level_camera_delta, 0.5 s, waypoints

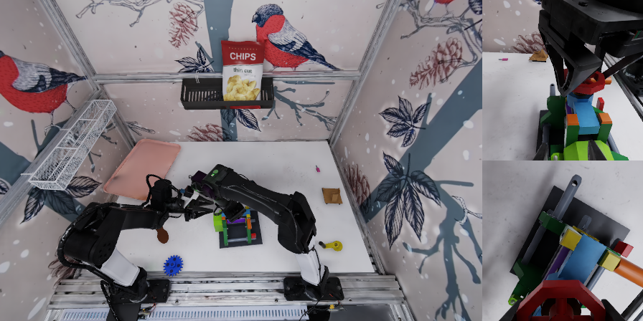R -30 722 363, 22 96 16, 57 0 -82, 53. L -127 732 383, 99 12 1, 2 -3 -100, 31. Camera 881, -1 77 64, 100 1 0

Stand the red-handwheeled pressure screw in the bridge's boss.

R500501501499504499459 L500501501500500500499
